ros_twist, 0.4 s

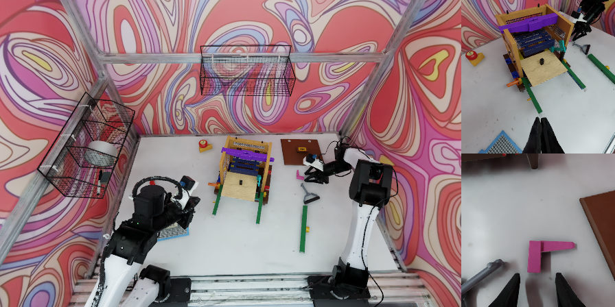R 453 -303 20, 12 69 -71, 96 -26 -9, 37. L 215 172 257, 65 -56 -52, -65 -76 1, 0. Camera -119 63 905, 63 -1 -77, -2 -100 -1

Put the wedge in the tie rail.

right_twist: {linear: {x: 0.001, y: 0.007, z: -0.007}, angular: {x: 0.00, y: 0.00, z: 0.00}}
right_gripper: {position: 0.037}
left_twist: {linear: {x: 0.000, y: 0.000, z: 0.000}, angular: {x: 0.00, y: 0.00, z: 0.00}}
left_gripper: {position: 0.000}
